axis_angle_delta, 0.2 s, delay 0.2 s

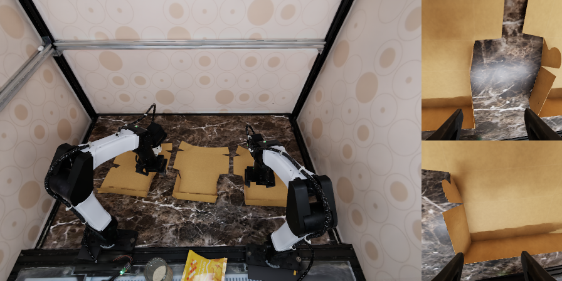R 247 -246 90, 0 -9 -100, 1 -100 9, 68. L 257 185 87, -5 -10 -99, 2 -100 10, 71. Camera -177 -82 887, 62 5 -78, 10 -100 1

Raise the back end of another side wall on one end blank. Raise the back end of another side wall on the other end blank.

right position: 5.7 -11.6 -0.8; rotation: 0.53 0.31 0.79 12.0; gripper: 9.4
left position: 2.6 14.2 0.2; rotation: 0.20 0.16 -0.97 7.8; gripper: 9.4
